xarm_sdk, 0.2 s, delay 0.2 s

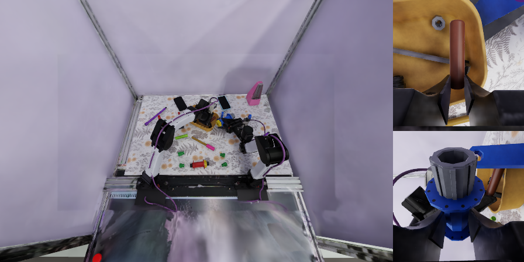R 374 -151 160, 88 48 -3, -2 -2 -100, 34. L 415 -52 74, 35 -50 -79, -66 -73 16, 22. Camera -174 11 958, 51 2 -86, 1 -100 -2
right.set_servo_cartesian([374.3, -151.2, 159.9, -91.7, -0.3, -61.1])
right.set_gripper_position(328)
left.set_servo_cartesian([414.5, -52.0, 74.5, 168.5, -36.0, -35.3])
left.set_gripper_position(213)

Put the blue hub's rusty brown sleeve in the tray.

right.set_servo_cartesian([374.3, -151.2, 160.0, -91.7, -0.2, -61.1])
right.set_gripper_position(0)
left.set_servo_cartesian([417.1, -54.5, 57.0, 169.1, -36.5, -33.5])
left.set_gripper_position(0)
